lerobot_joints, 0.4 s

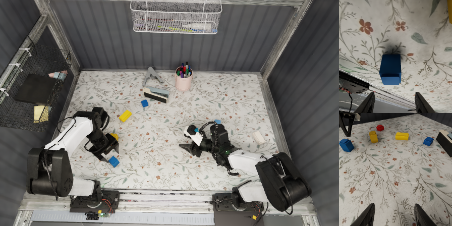R joints 25 76 18 27 -35 -19, 244 -74 87, 37 83 -42, 91 -41 -2, 54. L joints -5 80 51 -72 15 -54, 169 249 76, -21 -25 -95, 77 -64 -1, 53. Camera -155 -9 940, 54 1 -84, 2 -100 1
{"right_j1.pos": 25.2, "right_j2.pos": 76.5, "right_j3.pos": 18.4, "right_j4.pos": 27.4, "right_j5.pos": -35.2, "right_j6.pos": -18.9, "right_grip.pos": 59, "left_j1.pos": -4.8, "left_j2.pos": 80.0, "left_j3.pos": 50.9, "left_j4.pos": -71.5, "left_j5.pos": 14.9, "left_j6.pos": -53.5, "left_grip.pos": 58}

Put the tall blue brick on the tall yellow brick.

{"right_j1.pos": 25.2, "right_j2.pos": 76.5, "right_j3.pos": 18.4, "right_j4.pos": 27.4, "right_j5.pos": -35.2, "right_j6.pos": -18.9, "right_grip.pos": 58, "left_j1.pos": -4.4, "left_j2.pos": 79.1, "left_j3.pos": 49.6, "left_j4.pos": -71.8, "left_j5.pos": 15.8, "left_j6.pos": -53.1, "left_grip.pos": 57}
